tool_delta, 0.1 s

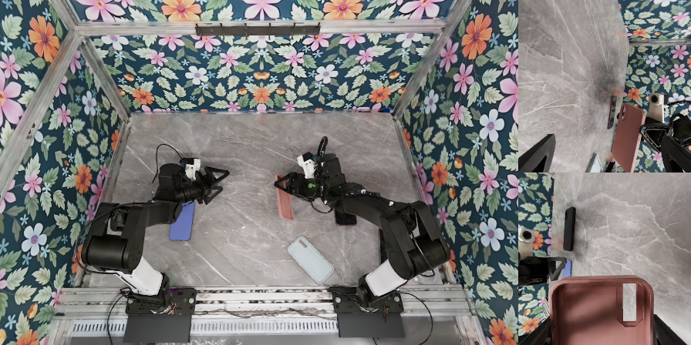R 79 859 454, -76 56 32, 62 78 11, 75. L -129 857 475, 81 34 49, 33 -94 10, 94. Camera 970, -1 86 51, 100 1 0

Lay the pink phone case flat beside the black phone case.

R530457514529513515484 L495543514477485503501
